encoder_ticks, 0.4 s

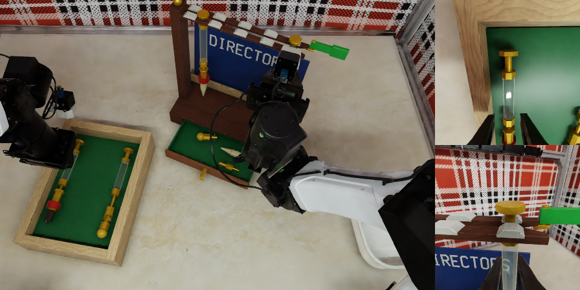R joints 39 101 48 60 58 -6, 426 -152 246, 94 -35 6, -35 -94 0, 14. L joints -3 96 69 -58 1 9, 315 286 92, 7 -2 -100, -20 -98 0, 26. Camera -6 0 755, 47 -4 -88, -2 -100 3
2495,3197,2589,2735,2710,1978,14,2013,3145,2835,1384,2055,2152,26

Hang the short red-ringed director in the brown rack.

2535,3306,2734,2695,2739,1970,0,2013,3145,2835,1384,2055,2152,25
